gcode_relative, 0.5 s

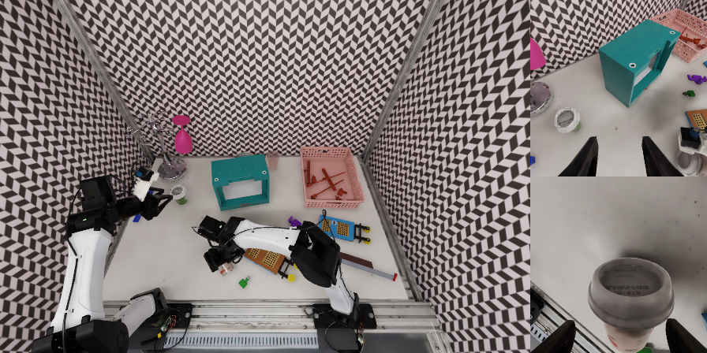R 160 111 65, -6 30 -95, 59 -76 -27, 79. L 296 278 287, 71 -49 -51, -57 -82 0, 38. Camera -119 -55 878, 64 1 -77, 0 -100 -1

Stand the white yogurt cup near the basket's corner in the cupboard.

T1 G91 G1 X-0.9 Y1.8 Z-13.6 A-0.3 B0.1 C-0.3 S78.2
T2 G91 G1 X0.0 Y0.0 Z0.0 A0.0 B0.0 C0.0 S38.7
